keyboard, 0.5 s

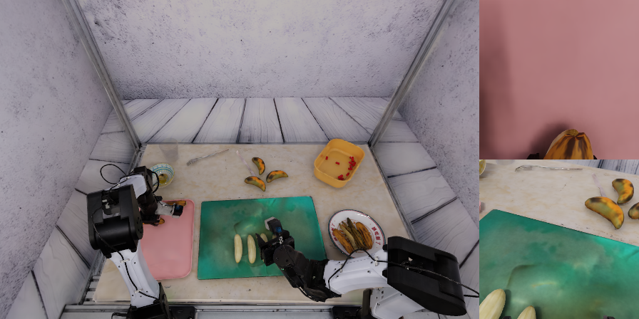R 80 775 363, -39 35 85, 91 0 42, 52. L -327 869 462, -1 100 0, 0 0 -100, 24. Camera 888, -1 75 66, 100 1 0

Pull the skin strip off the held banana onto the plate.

R> x1 L> d7 r45 s1 q2 x2
